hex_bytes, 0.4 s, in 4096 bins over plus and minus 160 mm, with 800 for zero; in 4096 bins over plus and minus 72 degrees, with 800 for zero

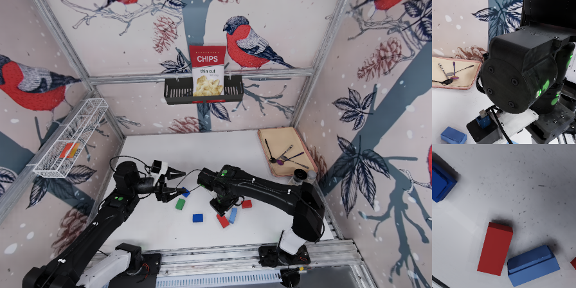R 23 736 290, 0 100 1, 73 -1 69, 47. L -132 578 323, 99 7 13, 14 -8 -99, 67. Camera 871, -1 75 66, 100 2 0

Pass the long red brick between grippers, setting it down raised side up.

8397D99437F17DB8A27A88008008008008008003EA
